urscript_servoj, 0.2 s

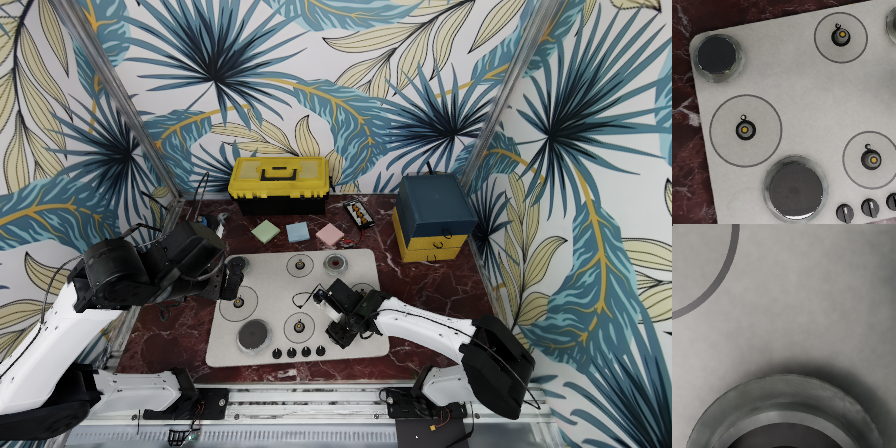R joints 52 77 45 -39 1 -1, 174 -89 63, 19 24 -95, 79 -62 0, 62. L joints -51 71 103 -95 -21 -37, 188 175 339, 53 -9 -84, -17 -99 0, 94. Camera -113 -64 888, 62 -1 -78, -1 -100 1
servoj([0.9086, 1.3465, 0.7821, -0.6784, 0.0141, -0.0112]) # right
rq_move(86) # right
servoj([-0.8976, 1.2453, 1.7990, -1.6591, -0.3735, -0.6510]) # left
rq_move(0) # left

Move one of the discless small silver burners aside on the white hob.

servoj([0.7905, 1.3913, 0.9562, -0.7617, 0.0068, -0.0263]) # right
rq_move(104) # right
